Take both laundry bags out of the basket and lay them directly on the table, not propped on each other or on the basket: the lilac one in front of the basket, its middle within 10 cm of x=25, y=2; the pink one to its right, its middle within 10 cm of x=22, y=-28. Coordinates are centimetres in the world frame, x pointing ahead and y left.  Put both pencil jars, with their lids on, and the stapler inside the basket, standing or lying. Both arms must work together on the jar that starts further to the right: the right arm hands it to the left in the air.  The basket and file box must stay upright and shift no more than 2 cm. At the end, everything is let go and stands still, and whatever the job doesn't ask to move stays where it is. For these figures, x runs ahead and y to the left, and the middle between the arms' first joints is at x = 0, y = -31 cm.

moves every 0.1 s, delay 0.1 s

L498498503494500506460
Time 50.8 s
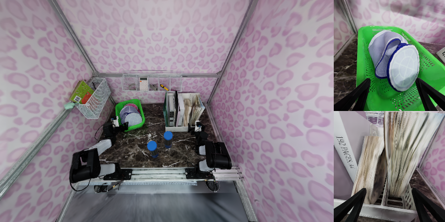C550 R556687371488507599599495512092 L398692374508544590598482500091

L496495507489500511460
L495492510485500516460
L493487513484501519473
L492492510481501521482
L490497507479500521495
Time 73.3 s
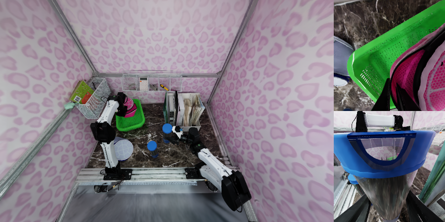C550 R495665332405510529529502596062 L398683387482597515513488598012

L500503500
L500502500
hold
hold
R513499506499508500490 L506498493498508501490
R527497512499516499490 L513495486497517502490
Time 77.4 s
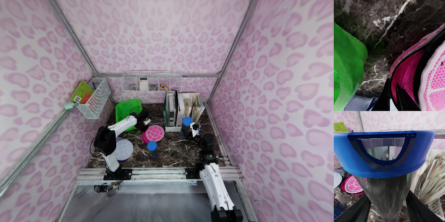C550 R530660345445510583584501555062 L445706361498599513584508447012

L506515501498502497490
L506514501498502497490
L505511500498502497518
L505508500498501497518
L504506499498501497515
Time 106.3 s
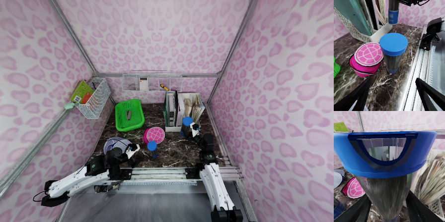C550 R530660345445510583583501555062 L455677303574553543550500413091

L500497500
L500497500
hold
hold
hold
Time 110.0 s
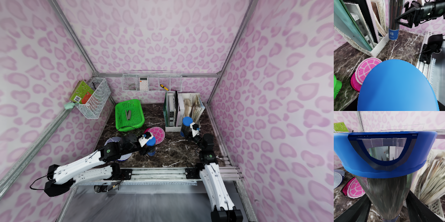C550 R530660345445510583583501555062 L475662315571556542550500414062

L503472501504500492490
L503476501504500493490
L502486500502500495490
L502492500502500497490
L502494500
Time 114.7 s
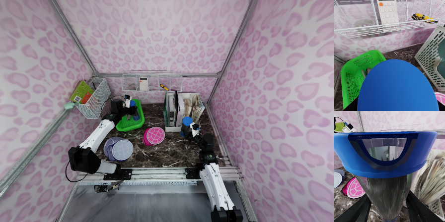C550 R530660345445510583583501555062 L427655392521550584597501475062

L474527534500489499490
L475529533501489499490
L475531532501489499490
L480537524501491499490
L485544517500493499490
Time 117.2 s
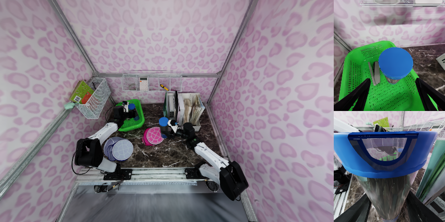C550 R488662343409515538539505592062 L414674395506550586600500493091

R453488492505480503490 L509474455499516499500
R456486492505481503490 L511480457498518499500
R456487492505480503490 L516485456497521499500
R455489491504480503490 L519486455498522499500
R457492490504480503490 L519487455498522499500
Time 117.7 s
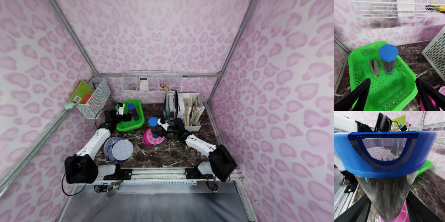C550 R470661341402514516517505598062 L414664381520549585598498479091

R456494490503480503490 L521486452499523499500
R456495489503479503490 L522485451500523499500
R459495490503480503490 L522487453500522498500
R474496490502486502490 L524488452500523498500
R488498491502491501490 L525488451500523498500
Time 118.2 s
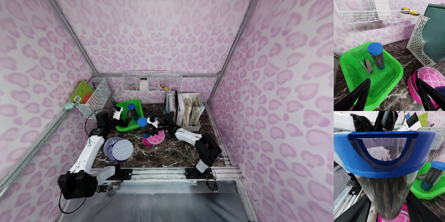C550 R453660340401512494495504600062 L419658366538548579591496458091

R497498492501495501490 L524489452501522498500
R498498495501496501490 L525486451502523498500
R498499495501497501490 L526485450503524497500
R497499496501497501490 L526486453503522497500
R498499497 L528483452505523496500
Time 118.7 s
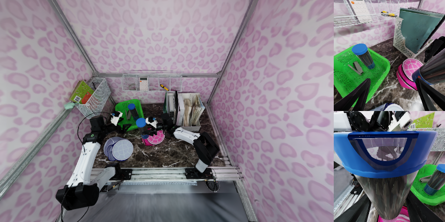C550 R452660339401511490490503599062 L425655351556546569579495439091

R498500498 L528481453506522496500
L526482456506521496500
L520485466505516497500
L518485471504514497500
L516485474504512497500
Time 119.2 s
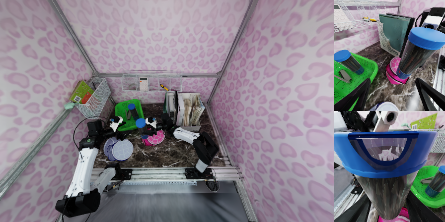C550 R451659338401510488488502599062 L432651339570541558565495424091

L515484475505512498500
L515482476506511498500
L514483478506510498500
L513484479505509498500
L513485479504509498500
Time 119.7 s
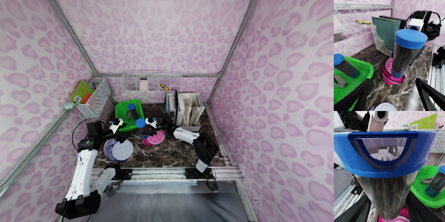C550 R451659338401510488488502599062 L434650334575539554559496420091

L512485480504509497500
L512485480504509497500
L511486482504508498500
L509486485504507498500
L508487487504506498500
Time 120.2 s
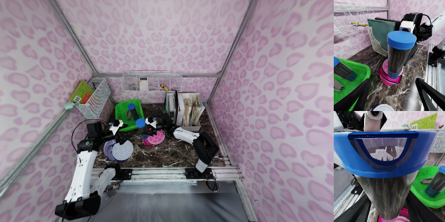C550 R451659338401510488488502599062 L436649331578537550555497417091

L507487488504505498500
L507488488503505498500
L507488489503505499500
L506489490503504499500
L504494493502503499500
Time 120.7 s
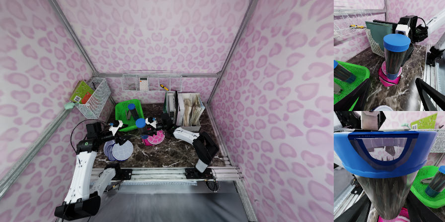C550 R451659338401510488488502599062 L437647330580536549553498415091

L502498496
hold
hold
hold
hold
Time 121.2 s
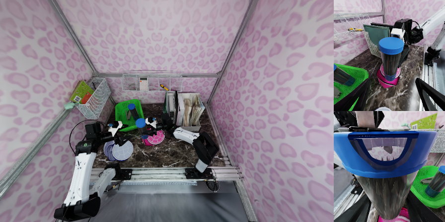C550 R451659338401510488488502599062 L438645328581534548551499414091

L512502509500503500500
L525504517500506500500
L526504521500505501500
L522508529499502501500
L518509529499499501500
L517507526501499501500
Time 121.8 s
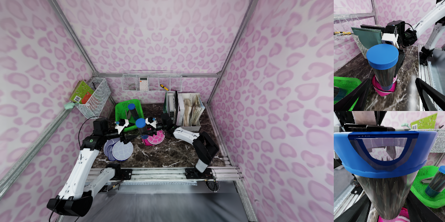C550 R451659338401510488488502599062 L448645330587534536539498408091

L516506522501499501500
L509504518502497501500
L507504516501497501500
L506504515501497501500
L507504514501498501500
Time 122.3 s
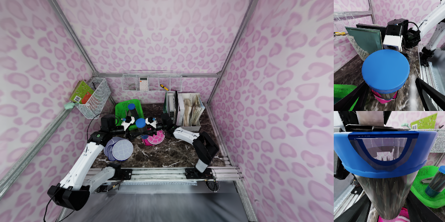C550 R451659338401510488488502599062 L454647335588535533535498407091

L507503513
L506502513501498500500
L503501512
L503501512
L504500511502498500500
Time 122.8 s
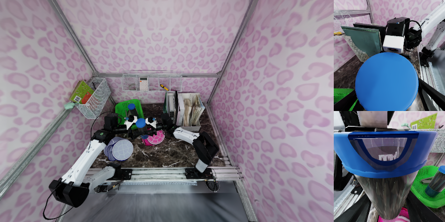C550 R451659338401510488488502599062 L457648337588535531534497406091

L504500510
L501501510502497501500
L500500509502497501500
L499499508502497501500
L499499508502497500500
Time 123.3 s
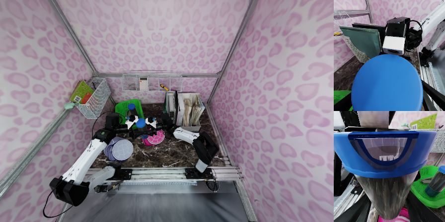C550 R451659338401510488488502599062 L459649337589535530533497406091

L499499508502497500500
L499499507501497500460
L499500505501498500460
L499501503500498500460
L501501500499500500460
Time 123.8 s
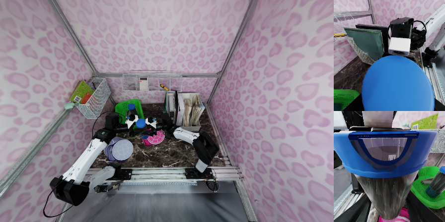C550 R451659337401510487487502599062 L458648339588535533535500406062

L501501500499500500460
L501501500499500500460
hold
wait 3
R499500500500501499531
R499500500500501499531
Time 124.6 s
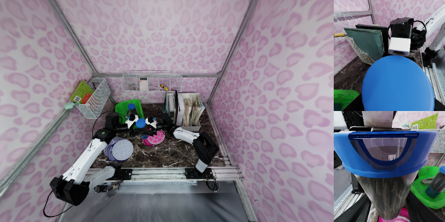C550 R451659338401510487487502599063 L458648339588535533535499406063

R500500500500500499527
R502504499 L498497499
R502506498 L498495498503501499490
R502506498 L498495498503501499490
R502506499 L499495497503501499490
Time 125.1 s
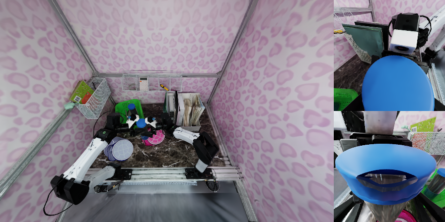C550 R451658338401509488488500599091 L459650340587536532536497407063

R517506499498504498500 L485494498503496499490
R532504500498509499500 L470492500503491499490
R544503499499513499500 L459493501501487500490
R547497498500516500500 L462498503500486500490
R545496496500517500500 L469502506498486500490
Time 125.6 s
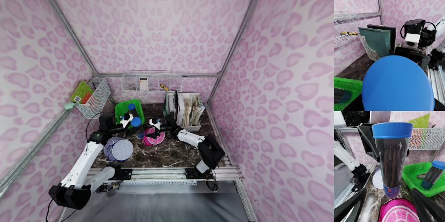C550 R460660337401511496497502600091 L449646341583534545548500412063

R541500495499516499500 L475503508498487499490
R541503495497518498500 L474504515498485499490
R542506494496520497500 L471504523498482499490
R536508494495518497500 L473502524499483500490
R523509499495512497500 L471500529500481500490
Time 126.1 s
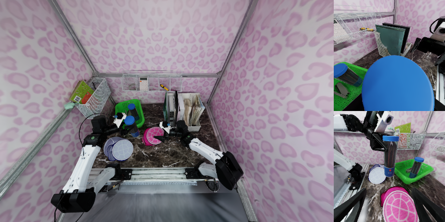C550 R477657333402511517517498599091 L438646345573534559563499422063

R510512504495508497500 L469500534501480500490
R504516506494505497500 L470501535501481500490
R502514503495503498500 L468502538501480500490
R502511502495502499500 L467502540501479500490
R501510501496501499500 L468501539502480500490
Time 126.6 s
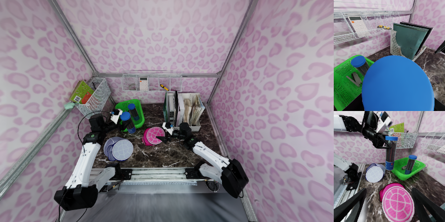C550 R481657334404512525525499597091 L427647356558535574579498439063

R501508501496501499500 L466501540503479501490
R501505501 L465501542503478501490
R501503501 L466500540504479501490
L465503541504478501490
L463504541504477501490
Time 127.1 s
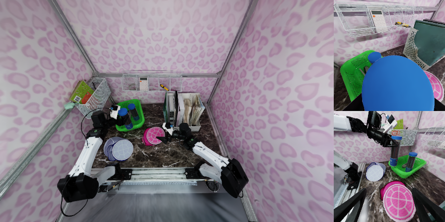C550 R481659334404514525526502597091 L418651368542538583590497456063

L466503537505478501490
L465509536504477501490
L465513534505476501490
L469513530505478501490
L471519526504477501490
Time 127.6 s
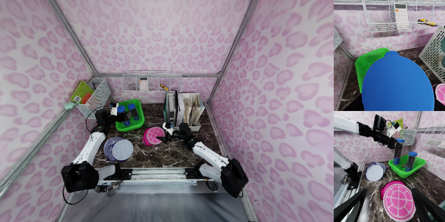C550 R481659334404514525526502597091 L407657379521539590598498478063

L474522523505477501490
L477520520506479501490
L479522516506482501490
L483518513506486501490
L487514511507489501490
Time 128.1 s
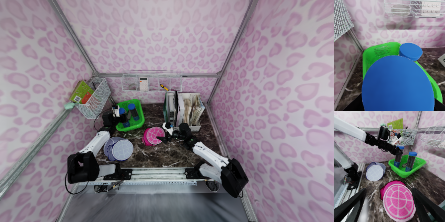C550 R481659334404514525526502597091 L400671385502542591600499499063

L490511510507491501490
L492508509507493501490
L493505508507494501490
L494500507507495501490
L495499506507495501490
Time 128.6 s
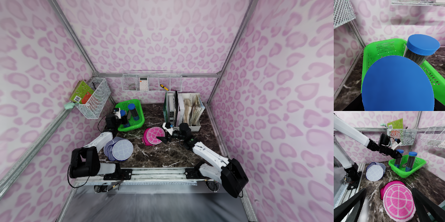C550 R481659334404514525526502597091 L398679386496541591600500504063

L496499506506496501490
L496502505505496501490
L496504505504497501490
L496505504504497501490
L496502504504497501490
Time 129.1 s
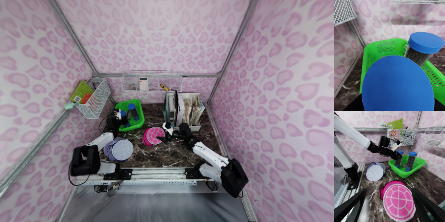C550 R481659334404514525526502597091 L398681386495539592600500505063

L496502503503497501490
L497502503503497500530
L496502503502497500530
L497502503502497500526
L497508501499497500500
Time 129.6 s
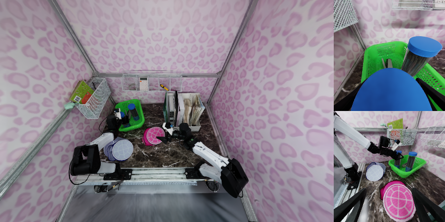C550 R481659334404514525526502597091 L398679387495535594600500505091

L497510500498497500500
L498510499497498500500
L499508498
L499505498
L500504498
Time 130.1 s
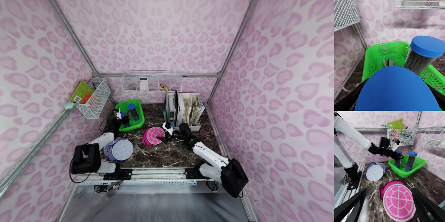C550 R481659334404514525526502597091 L397680388493535593600500508091

L501503499
L501502499
L501502499
L500502499
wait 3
L502487480
L503472460
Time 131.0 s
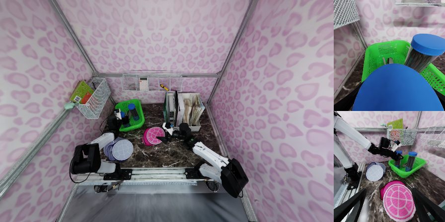C550 R481659334404514525526502597091 L397681387493537593600500508091

L504458443
L505448439
L503471459
L501498477495500500500
L500515493492500500500
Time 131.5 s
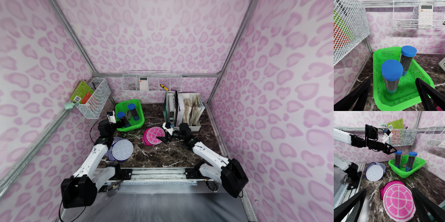C550 R481659334404514525526502597091 L399663369492530595600500508091

L500513498494500500500
L500503498
hold
L500497500
L500496500
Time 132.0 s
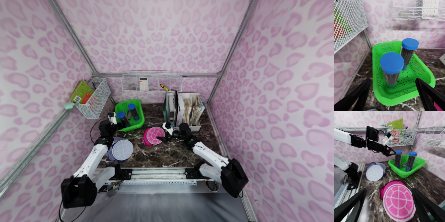C550 R481659334404514525526502597091 L399668368492537593600500508091

L500496500
L500496500
L500496500
L500496500
L500497500
L500497501
L500498501
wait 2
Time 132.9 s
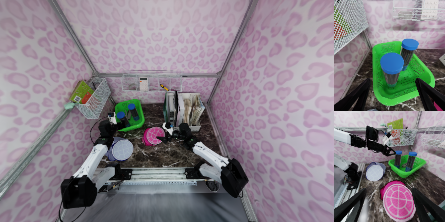C550 R481659334404514525526502597091 L399668367492537593600500508091

hold
L500498501
hold
L500498501
hold
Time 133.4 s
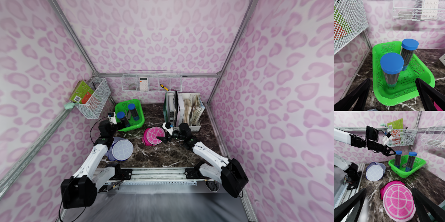C550 R481659334404514525526502597091 L399668367492537593600500508091

hold
hold
hold
hold
hold
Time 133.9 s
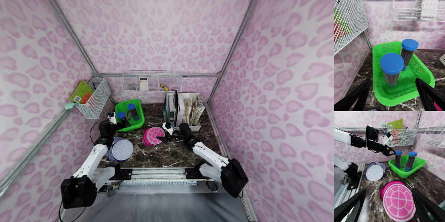C550 R481659334404514525526502597091 L399667368492536593600500508091

done
